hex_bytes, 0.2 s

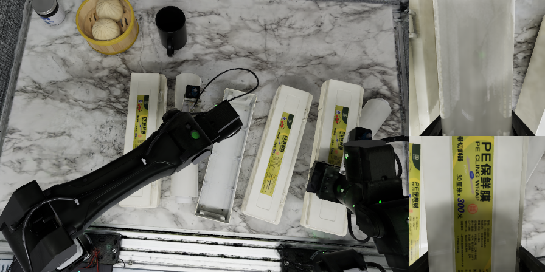R 278 632 45, 8 95 31, 97 -1 -23, 83. L -45 690 150, -13 94 31, 99 15 -4, 64. Camera 780, 0 98 21, 100 0 0

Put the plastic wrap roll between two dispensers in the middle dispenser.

8008008008008008004188797D56A074284C7B8857
